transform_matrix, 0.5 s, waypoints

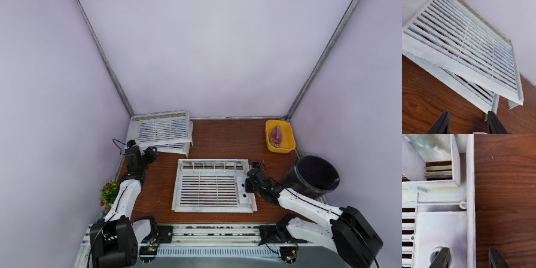R 233 -194 45, 55 7 -83, -1 -100 -9, 42. L 358 329 172, 87 -8 -49, 25 -78 58, 41. Camera -112 53 891, 63 2 -78, 0 -100 -2
right matrix: 0.835 -0.005 0.550 0.233 -0.053 -0.996 0.070 -0.194 0.548 -0.088 -0.832 0.045; gripper: 0.042
left matrix: 0.424 0.253 0.869 0.358 0.626 -0.776 -0.079 0.329 0.655 0.577 -0.488 0.172; gripper: 0.041

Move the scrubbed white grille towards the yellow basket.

right matrix: 0.832 -0.008 0.554 0.235 -0.056 -0.996 0.070 -0.193 0.552 -0.090 -0.829 0.046
left matrix: 0.425 0.254 0.869 0.357 0.625 -0.776 -0.079 0.328 0.654 0.577 -0.489 0.172; gripper: 0.042
